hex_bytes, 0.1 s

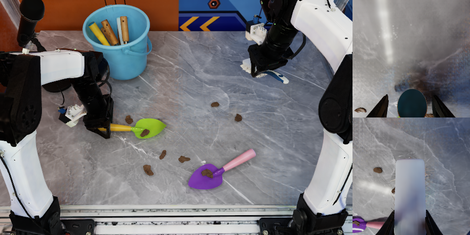R 239 560 523, -4 99 14, 94 -1 33, 32. L -209 700 419, 17 97 -19, -5 20 98, 58. Camera 720, 0 84 55, 100 0 0

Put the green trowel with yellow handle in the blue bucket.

800800800800800800FFF8008008008008008006A8
